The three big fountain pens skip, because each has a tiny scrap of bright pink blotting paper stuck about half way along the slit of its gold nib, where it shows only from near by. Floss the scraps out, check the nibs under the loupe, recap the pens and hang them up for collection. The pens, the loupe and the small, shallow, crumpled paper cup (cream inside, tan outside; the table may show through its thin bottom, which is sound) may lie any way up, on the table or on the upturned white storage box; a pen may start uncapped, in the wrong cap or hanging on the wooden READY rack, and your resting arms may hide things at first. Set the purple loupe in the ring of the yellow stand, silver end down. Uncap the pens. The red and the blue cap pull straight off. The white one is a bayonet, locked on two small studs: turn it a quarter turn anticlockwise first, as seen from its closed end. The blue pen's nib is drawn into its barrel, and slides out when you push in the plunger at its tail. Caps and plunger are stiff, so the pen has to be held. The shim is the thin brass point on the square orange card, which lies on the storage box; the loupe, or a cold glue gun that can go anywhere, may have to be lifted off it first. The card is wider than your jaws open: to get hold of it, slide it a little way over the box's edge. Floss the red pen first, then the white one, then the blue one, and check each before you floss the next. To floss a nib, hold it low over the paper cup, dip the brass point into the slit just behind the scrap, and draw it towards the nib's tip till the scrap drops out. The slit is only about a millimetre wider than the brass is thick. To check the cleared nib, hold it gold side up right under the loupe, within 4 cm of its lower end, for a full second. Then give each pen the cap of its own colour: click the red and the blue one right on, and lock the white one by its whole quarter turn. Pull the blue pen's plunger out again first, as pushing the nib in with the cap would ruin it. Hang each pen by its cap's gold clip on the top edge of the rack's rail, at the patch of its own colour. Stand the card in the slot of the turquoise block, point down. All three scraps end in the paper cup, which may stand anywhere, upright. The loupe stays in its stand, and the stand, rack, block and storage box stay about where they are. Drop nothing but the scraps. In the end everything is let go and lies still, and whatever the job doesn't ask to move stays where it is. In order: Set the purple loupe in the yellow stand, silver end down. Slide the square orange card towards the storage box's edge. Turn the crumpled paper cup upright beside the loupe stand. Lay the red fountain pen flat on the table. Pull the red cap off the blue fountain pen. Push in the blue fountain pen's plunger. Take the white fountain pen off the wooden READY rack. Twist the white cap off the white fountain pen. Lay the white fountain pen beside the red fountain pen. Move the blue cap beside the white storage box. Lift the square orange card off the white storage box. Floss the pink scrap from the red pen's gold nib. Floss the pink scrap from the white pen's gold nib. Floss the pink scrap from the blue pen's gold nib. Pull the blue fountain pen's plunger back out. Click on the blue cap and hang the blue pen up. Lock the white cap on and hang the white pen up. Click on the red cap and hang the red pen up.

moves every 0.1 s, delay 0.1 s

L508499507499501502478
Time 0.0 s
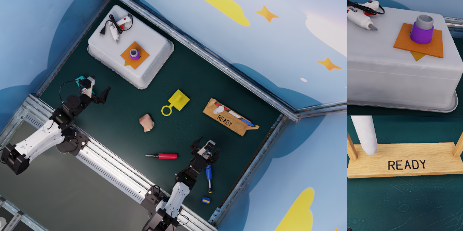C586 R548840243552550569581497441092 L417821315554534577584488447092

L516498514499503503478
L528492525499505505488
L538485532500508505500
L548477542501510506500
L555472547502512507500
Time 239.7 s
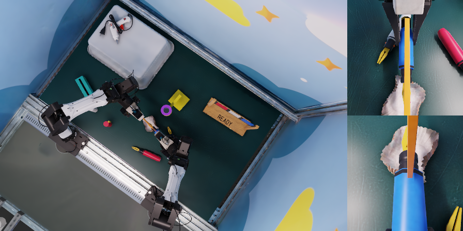C586 R487853249450573547570503571026 L464833273558559444431499428004

R502502499 L502497500
R502502499 L502497500
R502502499 L502497501
R502502499 L502496501
R502502499 L500496503
R502502499 L498497504
R502502499 L497498506
R502502499 L496498507
R503502498 L495500508
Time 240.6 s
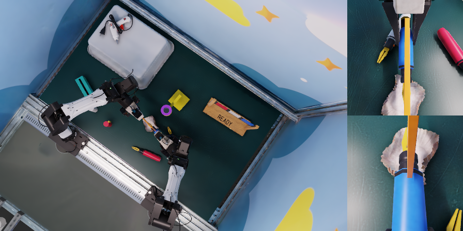C586 R487853250450573547570502571026 L463833273558559443431499428004

R503503498498501499490 L494500508
R503503498497501499490 L491501511
R503503497497501498490 L490502512
R503504497497501498490 L489502512
R502505496497501499490 L489502511
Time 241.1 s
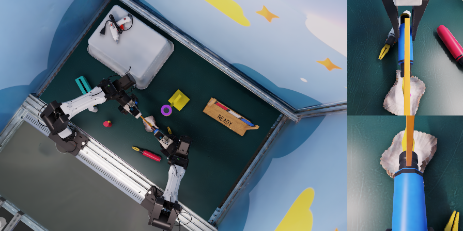C586 R487852250450572547570502572026 L461833276558558443431500428004

R502505495497501499490 L489495508
R502506495497501498490 L489487506
R503506496497501498490 L488477501
R503506496497502498490 L487470497
R503505497498501498490 L485465491
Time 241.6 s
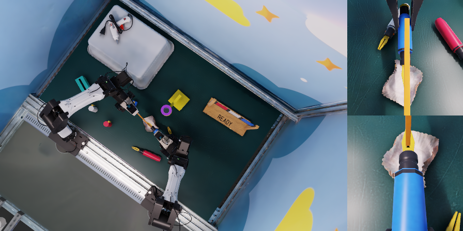C586 R488852250451573547570501571026 L456833278556560443431495428004

R497504495 L490458493503500493498
R494503494498498503490 L498462498506500490498
R494502494498498503490 L503471503506500489498
R494502494498498503490 L507481506505500490498
R494502494498498503490 L509484509505500490498
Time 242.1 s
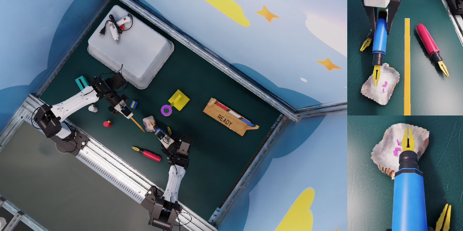C586 R489853251454575548572500570026 L450826273553560440431490428004

R494502495499499503490 L509485508505500490498
R495501496 L510484509506500490498
R496502497 L509485508505500490498
R497501498 L508485507505500491498
R498501499 L506488505503500493498
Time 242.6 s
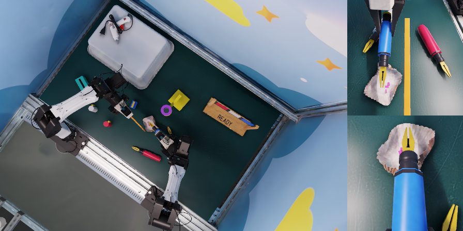C586 R488853250452574547571502570026 L451825274555560442431493428004

L504492502501500495498
L502497500
hold
hold
L499502499
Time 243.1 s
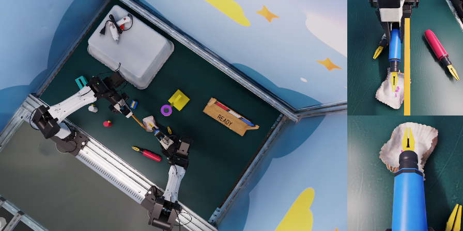C586 R488854249451574546571503570026 L453822275558558443431499428004

L499502499
L499502499
L499502499
L499502499
L499502499
L499502499
L499502499
hold
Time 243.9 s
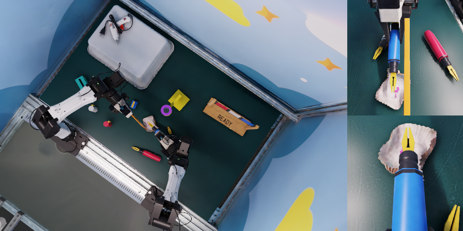C586 R488854249451574547571502570026 L453822275558558443431499428004

hold
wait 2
R500496500 L495500503499495507498
R500493500 L490499506498491513498
R503485499500502500490 L480497512496479525498
R506478499501503500490 L471496519495470535498
